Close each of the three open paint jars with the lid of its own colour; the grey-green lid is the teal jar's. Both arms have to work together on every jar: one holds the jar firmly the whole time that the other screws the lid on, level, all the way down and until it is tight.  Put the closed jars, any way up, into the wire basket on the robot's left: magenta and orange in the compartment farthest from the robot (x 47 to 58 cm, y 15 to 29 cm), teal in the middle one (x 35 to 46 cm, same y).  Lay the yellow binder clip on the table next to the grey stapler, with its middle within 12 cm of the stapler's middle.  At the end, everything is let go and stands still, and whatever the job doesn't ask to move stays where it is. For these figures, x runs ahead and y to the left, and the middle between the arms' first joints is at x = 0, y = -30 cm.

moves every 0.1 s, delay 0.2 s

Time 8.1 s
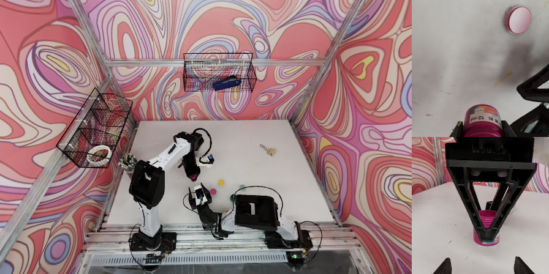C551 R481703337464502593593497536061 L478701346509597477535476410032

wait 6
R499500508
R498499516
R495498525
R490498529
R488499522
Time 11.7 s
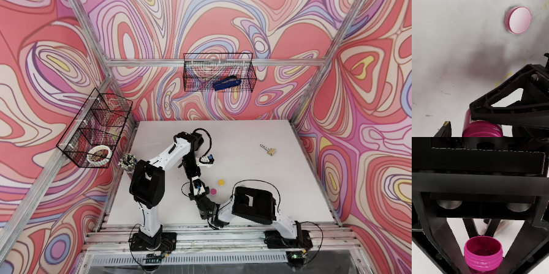C551 R478703348464502593593497536033 L478701346509597477535475410053

L499488503
L499476507
R512498507 L497465509
R522496515499500500490 L495460506
R545493527497500500490 L494472498498501502500
R559482536497500502490 L494486493496502502500
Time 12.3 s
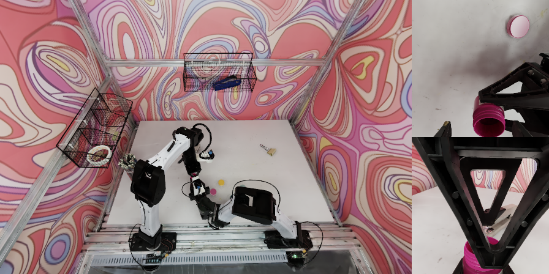C551 R481706349464504593593494536033 L479693351511597480537478410053

R564475543497499506490 L495496491496503502500
R560477545498498508490 L496499494497503502500
R551484548499495508490 L507503493500499503500
R546488551500494508490 L517508492503496506500
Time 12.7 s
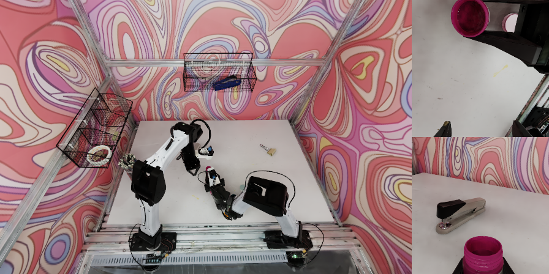C551 R504704364470510595595492531033 L478690350509597478537476410053

R541485553503492508490 L534516485507489508500
R539482554505492509490 L549523479511484510500
R539482550507491508490 L554526477515479508500
R538484547508491506490 L555524480520476505500
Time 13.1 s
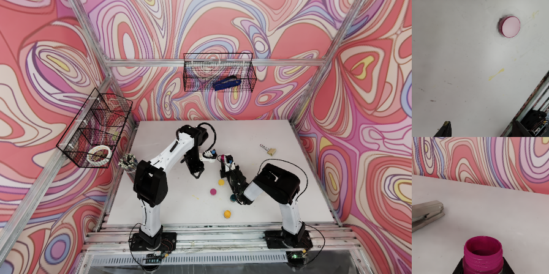C551 R524705383472512595596496528033 L485695344501598479542480412053

R526487534508491504490 L546529488519476501500
R515489522507491503490 L540533495518478498500
R501488509506491502490 L527530504514484496500
R491487502506492502490 L518524510512488496500
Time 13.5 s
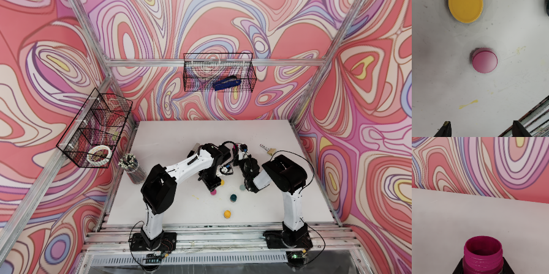C551 R540705397472508596596499528032 L500707334495599489557494418053

R491487500505494502490 L512513512509493496500
R493487501505496502490 L509507509507496497500
R495488501505497502490 L507503506505498498500
R496488501505498502490 L505503503503499499500
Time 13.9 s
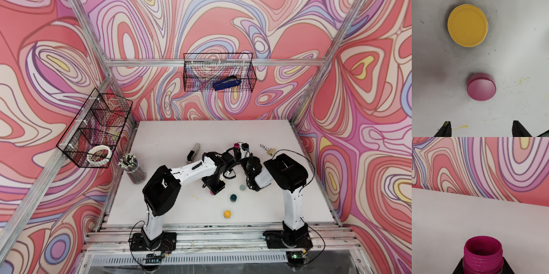C551 R538704397467507594594499534032 L503712336498600496564498423053

R496490501504499502490 L503502502
R498494501 L502503502
R499498501 L502502501
L501502500
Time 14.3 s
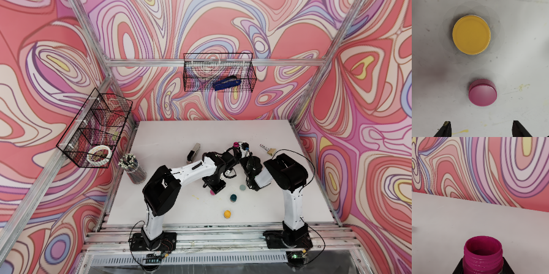C551 R537701398465503594594500535032 L504712337499600498565499424053

hold
hold
hold
hold
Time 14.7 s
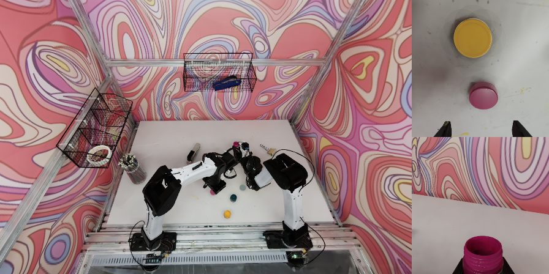C551 R537701398465502594594500535032 L504713337499600499565500424053

hold
L500508499
L500516499501501499500
L501525499
L503529501
L505523504
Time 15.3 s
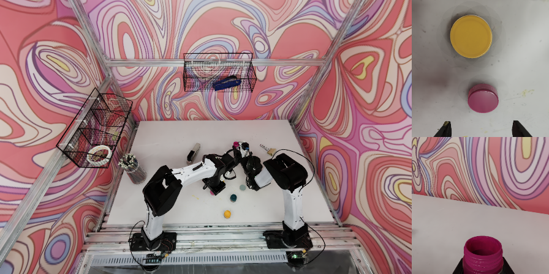C551 R537701398465502594594500535032 L503717336498600498565500424053

L506516505
L505507505
L505502504
L503501503
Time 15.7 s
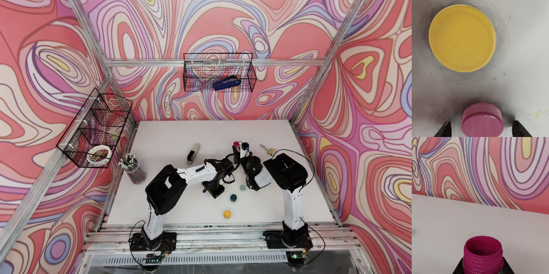C551 R537701398465502594594500535032 L504723336499600499565500424053

L501501502
hold
hold
hold
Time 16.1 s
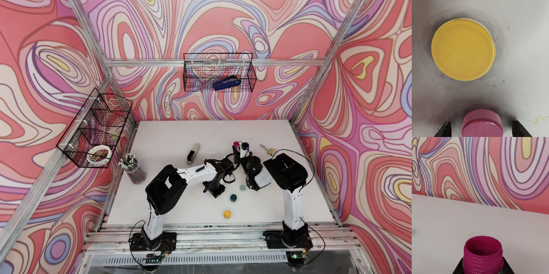C551 R537701398465502594594500535032 L504723337500600500565500424053

L500500500499500501469
L500500500499500501469
L500499501499500500482
L500499501500500500489
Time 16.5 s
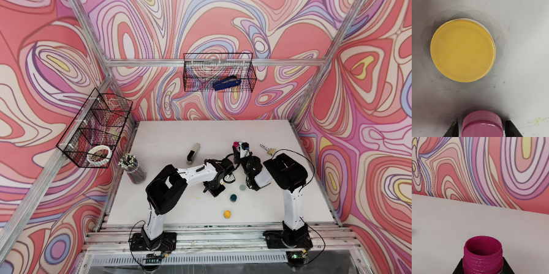C551 R537701398465502594594500535032 L504724337500600500565500424034

L500499500500500500489
L501499500500501500489
L502486502500493500490
L504473504500486500490
L504448506500471500490
L501429506499458500490
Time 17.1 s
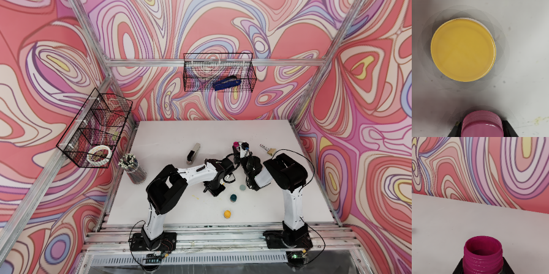C551 R537701398465503594594500535032 L505722337499600499567500426034

R489500492 L489425505497446500490
R478500484498499500490 L477428503495438500490
R460501466497500500490 L463441502492432500490
R449501452496500500490 L459447503492430500490
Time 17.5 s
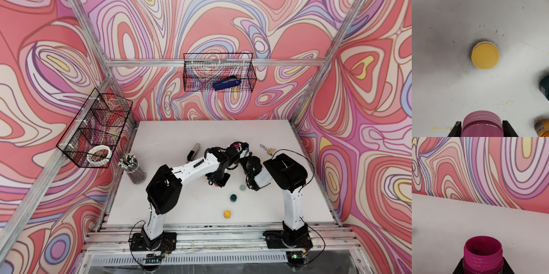C551 R535701397464503593593500536032 L507702342502600501592499460034

R449499441496502500490 L459456505492430499490
R456492439498505501490 L461462507492431498490
R462487442500508501490 L462469508491431497490
R464487445501509501490 L463472508491431496490
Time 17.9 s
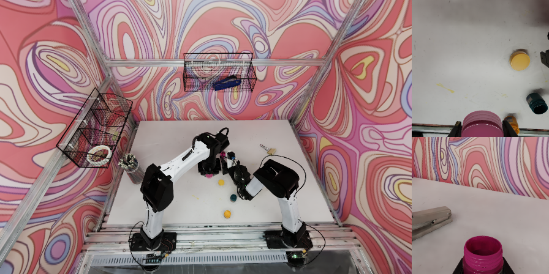C551 R513705378458509590590498543032 L496691347502600495597500525034

R459490451502509502490 L465475507491432497490
R453490458503509503490 L467477505491432497490
R449493466504509504490 L471484503491434499490
R450506468503509501490 L474490501490436500490
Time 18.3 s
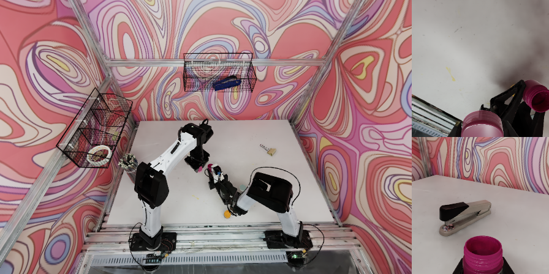C551 R495701359457506590590498543032 L483687353507599489560505580034

R466511476502509499490 L483496497491448501490
R480510482501508498490 L490502493491460502490
R497505493500507498490 L496501490494474501490
R504501499500506499490 L498498492497484500490
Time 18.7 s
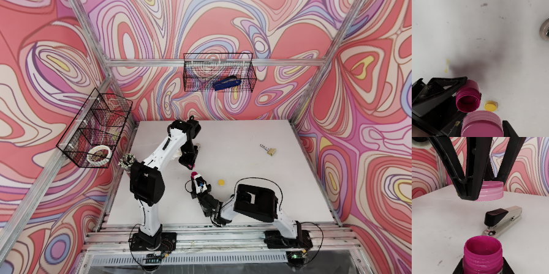C551 R478703348460501591591499541032 L477688355511598486512513598034

R506501502500505498490 L499496494499490499490
R504502501500503499490 L499494496500494498490
R503502501 L499493495500496498490
R502502501 L499493495500496498490
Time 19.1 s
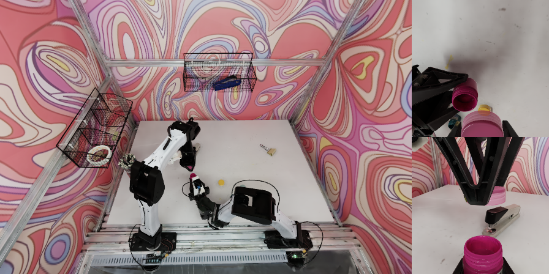C551 R478703348463501593593499537032 L477689354511598485501515599034

R502502500 L499493496500497498490
L498494497
L499496498
L499499498
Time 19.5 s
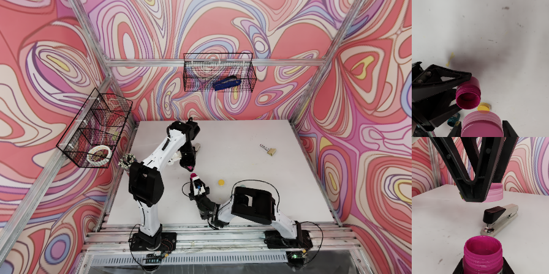C551 R479703348465501593593498535032 L477688353513598485498515599034

L500501498
L499501498
L499501498
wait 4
L502504498499501501490
L503507496498501502490
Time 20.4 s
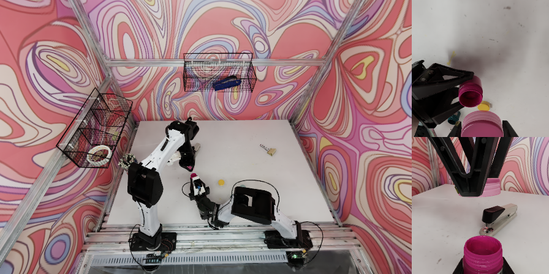C551 R479703348465501594594498535032 L476687353513598485498516599034

L506513492496501503490
L508517490495501504490
L508519490494501505490
L508520493495501504490
L505519496496501504490
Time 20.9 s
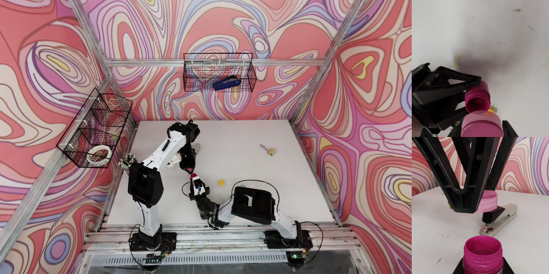C551 R479703348465501594594498535032 L477690349511597480498520598034

L504518498497500503490
L505514502
L505511504
L505509504
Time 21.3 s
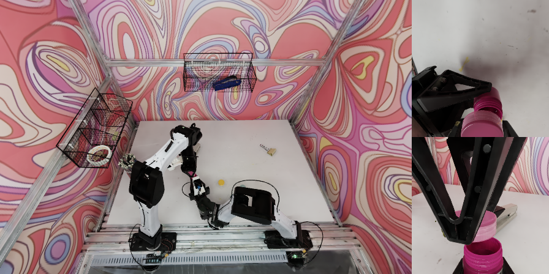C551 R479703348465501594594498535032 L477693347509597476498524597034

L505509504
L505509504
L504508503
L502505503
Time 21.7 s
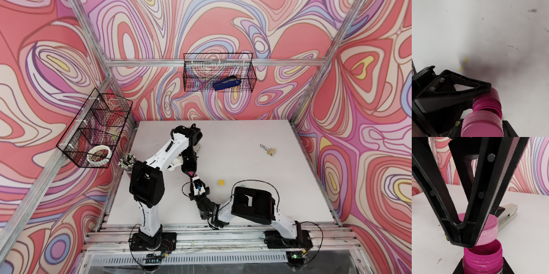C551 R479703348465501594594498535032 L478694348509597476498524597034

L500502502
hold
hold
hold
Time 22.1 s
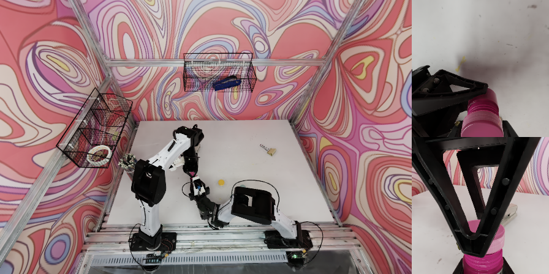C551 R479703348465501594594498535032 L479695348508597476498524597034

hold
L500504499
L501507498
L501509498500501500490
L501508498
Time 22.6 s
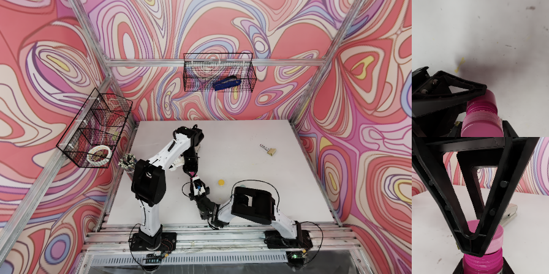C551 R479704348464502593593498536032 L479696348508597476498524597034

R501497501 L501506499502522494490
R501497501 L500503500504543489490
R501496502 L500501501505561485490
R501496502 L500501501506571482490
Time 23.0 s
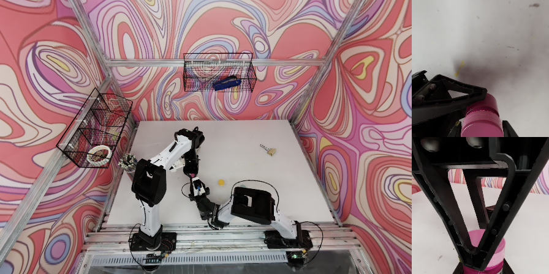C551 R479704348464502593593497536032 L479699347507597476511523597034

R501496501 L500500501506576481490
R501496501 L501501501507578480490
R501497501 L501501502506573481490
R500497501 L501500502506568483490
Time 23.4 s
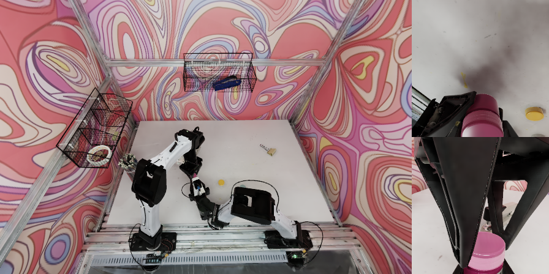C551 R479704348464502593593497536032 L479699347507597475572512568034

R500497501 L501500502506560485490
R500497501 L500500502505554486490
R499497501 L500500502505550487490
R498497500 L500500502505549488490
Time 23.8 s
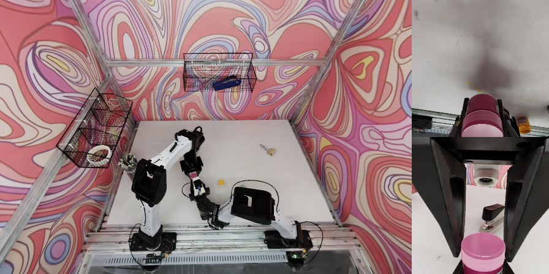C551 R479704348465502594594497535032 L479699347508597475598497519034

R498497499 L499500502505548488490
R498497500 L499500502505548489490
R498497500 L499499502505548489490
R497496500 L500500500500500500490
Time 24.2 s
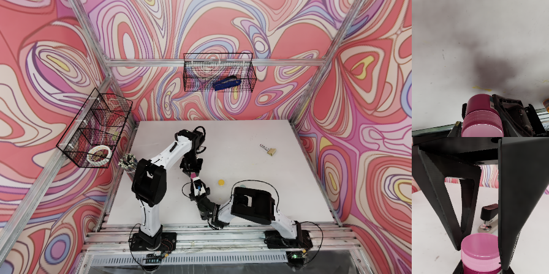C551 R480704348466502594594497534032 L480699347509597476597486478034

R494496498500497501490 L500500500500500500490
R494497498500496502490
R496497499
R497497499
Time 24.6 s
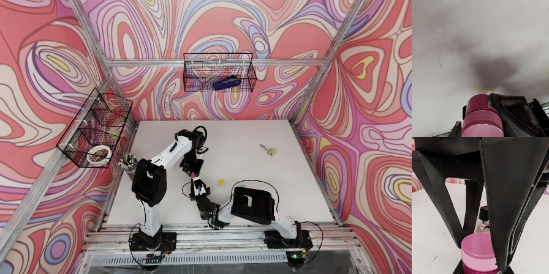C551 R480704348466502594594497534032 L480700347509597476595485473034

R497497499
R497497499 L502500501
R497497500501499500528
R498497500501499500528
R498497500501499500525
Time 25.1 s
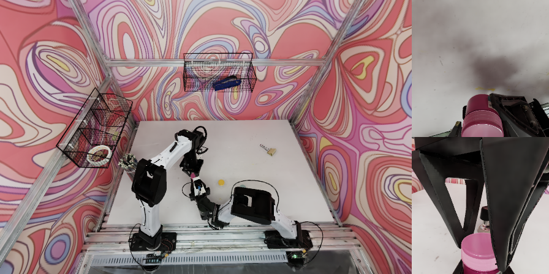C551 R479704348466502594594498534034 L480700347508597476595485474034

R504501501499503499500
R506503502499504499500
R506503502499504499500
R506503503499504499500 L500487504502505497490
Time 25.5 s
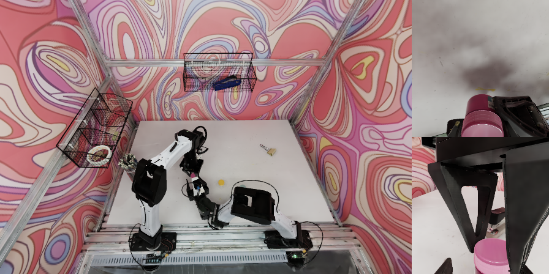C551 R477703347461501592592498539059 L480700347508597476595485473034

R506503502499504499500 L499474508504510495490
R505503502499503499500 L490460529514512494490
R503502501 L480451546522512494490
R507499512 L465453560529507497490
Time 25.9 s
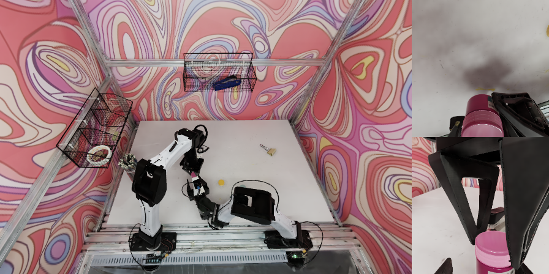C551 R479703348464501593593498536059 L481695350510597480592483464034

R512495524 L456454566533503500490
R525488544 L450454565535500503490
R537486561 L449448566538498505490
R546489566 L446439564540496507490
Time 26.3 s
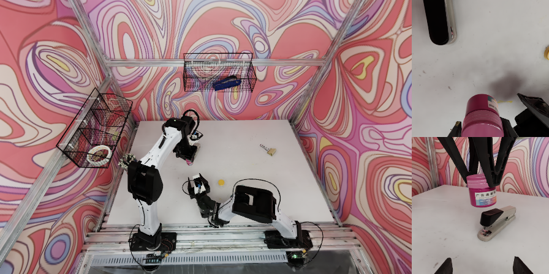C551 R482701354466501594594498534059 L469686368513599503590490458034

R547493562499495499500 L443434562540494508490
R548500552499492498500 L440429557540493510490
R549504547499491498500 L437426552539491511490
R553508541499491498500 L434421544538490513490
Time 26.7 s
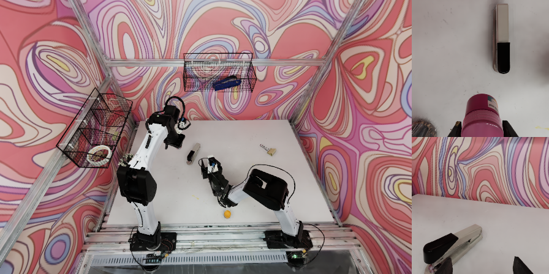C551 R501695378472501596596499528059 L453674384505594534592508462034

R556508537500491500500 L433416539538489514490
R558508529501490501500 L432413531536488515490
R557507523502490502500 L433411524535487515490
R541504512503490502500 L446421516530489513490
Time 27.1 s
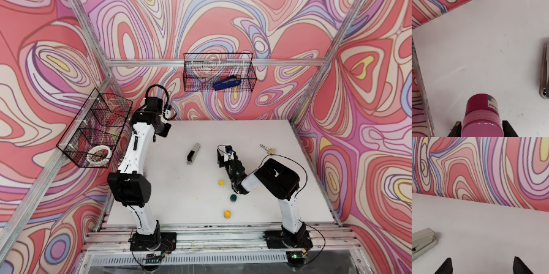C551 R524700394472506596596497528059 L434659395490582557593528476034

R525501504503490502500 L458432510526490510490
R506500497503491502500 L475446505520494507490
R494501493502491501500 L484455503516496505490
R492501494502493501500 L488461501514496503490
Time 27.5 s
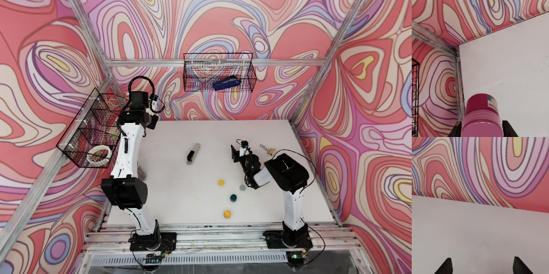C551 R539701400470505595595499530059 L422648399478570568591540488034

R495502494502495501500 L489462500513496502490
R496503495501496500500 L490463500513496502490
R497504495501497500500 L490463500513496502490
R498505496 L491467499511497502490
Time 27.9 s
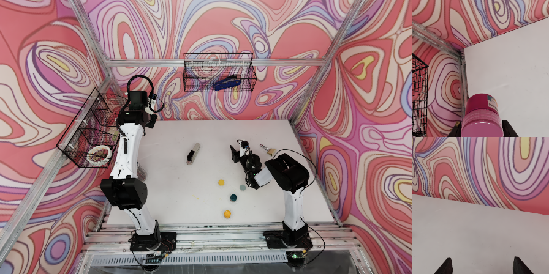C551 R537700399466503594594499534059 L421647399477568570590542489034

R498505497 L494475500508498501490
R499506499 L497488501504499500490
R500507500 L500501502
R501507500 L501508501
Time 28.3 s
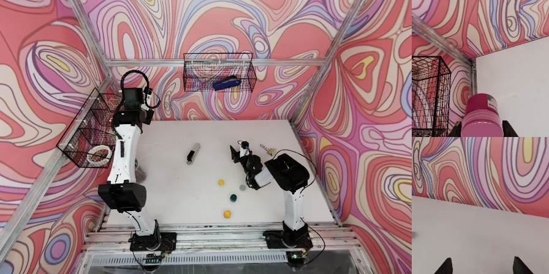C551 R536699398464501593593499536059 L419636399474559576590544497034

R501505500 L501509501
R500503500 L501509501
L501509501
L501508501
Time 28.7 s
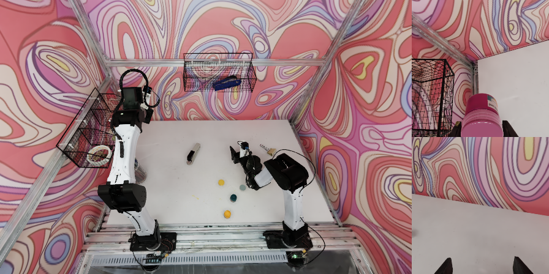C551 R536700398464502593593499536059 L419636399474559577590544497034

L501508501
L501508501
L501508501
L501507501
L501505501
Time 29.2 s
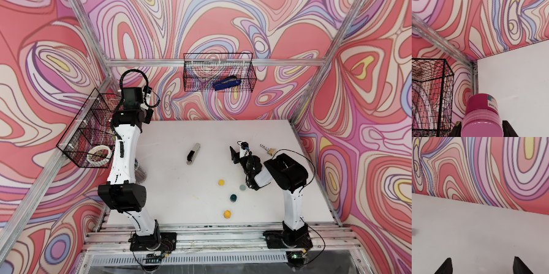C551 R536701398464503593593499536059 L419637399474559576590544497034

L501503501
L501502500
hold
hold
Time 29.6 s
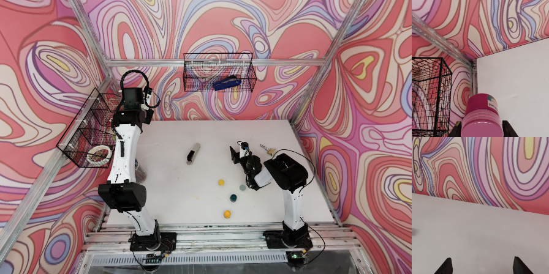C551 R536701398464503593593499536059 L419638400474560575590544496034

hold
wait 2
L492494505501500501490
L484489510502500503490
L470482517504499505490
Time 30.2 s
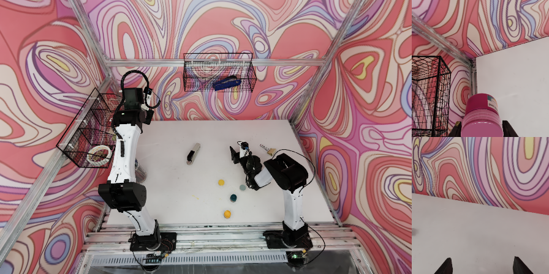C551 R536701398464503593593499536059 L418638399474561575590544496034

L460476520505500507490
L454476519505501508490
L453478518504501509490
L455490517501502509490
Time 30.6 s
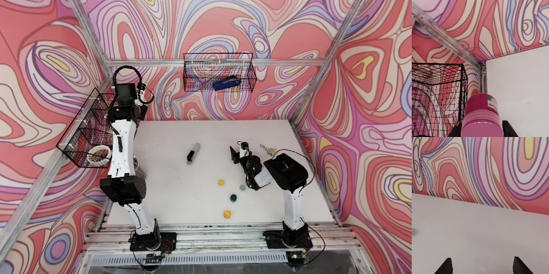C551 R536701398464503593593499536059 L406633406468556576588547502034

L456498518499502509490
L464516519496501506490
L472528519493500504490
L483532516493500502490
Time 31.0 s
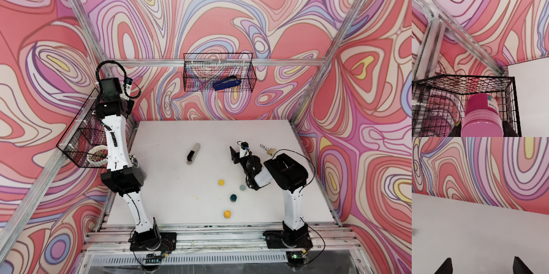C551 R536701398464503593593499536059 L390632412462553576584554505034

L489528514494500501490
L491516508496500502490
L492509505
L493504502
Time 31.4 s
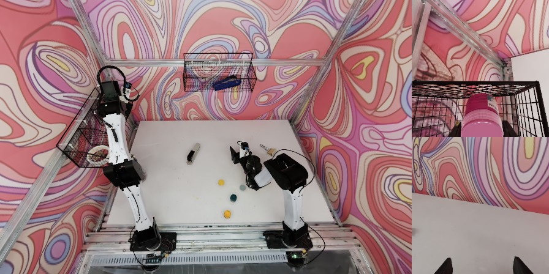C551 R536701398464503593593499536059 L386643417463559572585553500034

L494503501
L494503501499499501514
L494503501499499501508
L494502501499499501505
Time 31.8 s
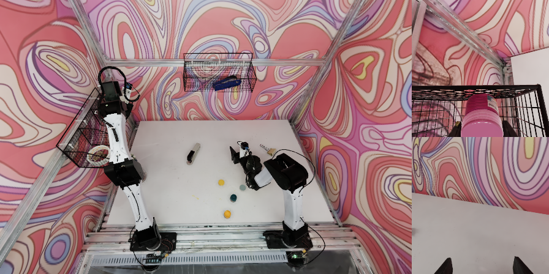C551 R536701398464503593593499536059 L386644417463559571584554500036

L498506501
L498505500
L499503498
L499502498
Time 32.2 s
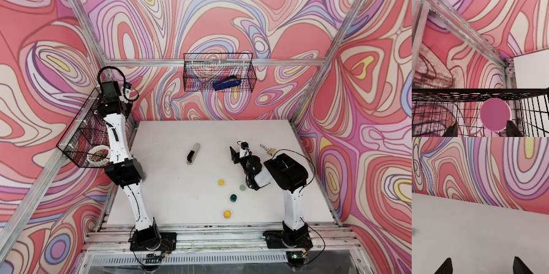C551 R536701398464503593593499536059 L385644418462558571584554501042

L504490493501501501500
L508478488504502501500
L524462478506504500500
L541445467509506500500
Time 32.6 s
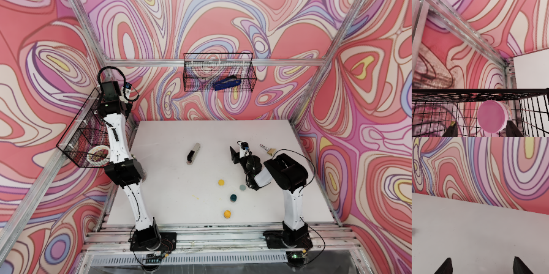C551 R536701398464503593593499536059 L385644418462558572584554500042

L563455461507506496500
L578470461506505493500
L587493472503505489500
L582509483502503486500
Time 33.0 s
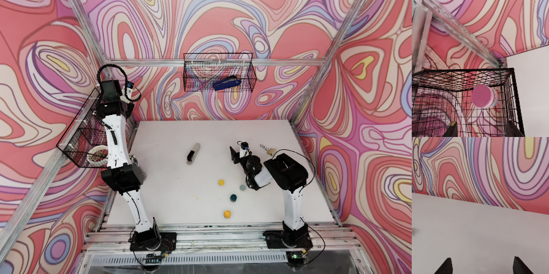C551 R536701398464503593593499536059 L400636407468559574585552495042

L575519490500501484512
L573523491499501483512
L574518488499501483507
L575513483499501483500
